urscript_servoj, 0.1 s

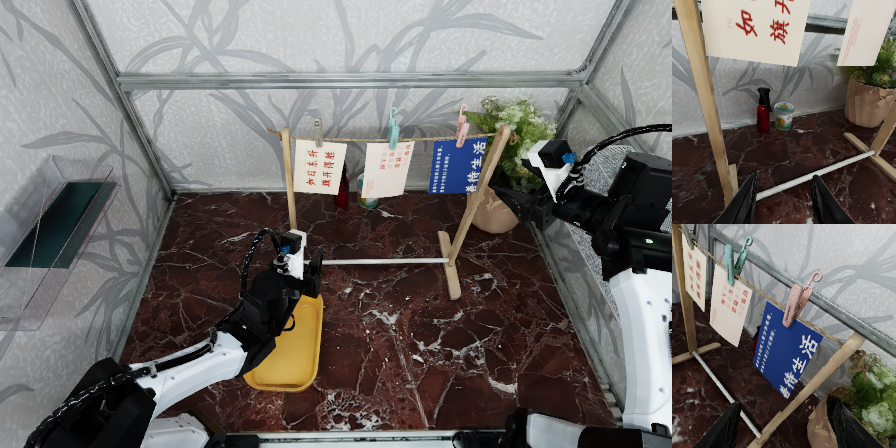R joints -14 70 83 -32 -47 -34, 354 -267 427, 81 55 -23, 59 -74 33, 68. L joints -37 72 29 38 -15 -4, 342 99 232, 92 -38 -10, -38 -92 6, 40. Camera -123 50 886, 64 0 -77, -1 -100 0
servoj([-0.2438, 1.2225, 1.4485, -0.5660, -0.8145, -0.6018]) # right
rq_move(69) # right
servoj([-0.6381, 1.2642, 0.5140, 0.6657, -0.2582, -0.0752]) # left
rq_move(147) # left

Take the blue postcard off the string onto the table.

servoj([-0.2618, 1.3030, 1.6321, -0.7290, -0.9318, -0.6971]) # right
rq_move(70) # right
servoj([-0.6655, 1.3497, 0.5918, 0.7864, -0.1665, -0.0525]) # left
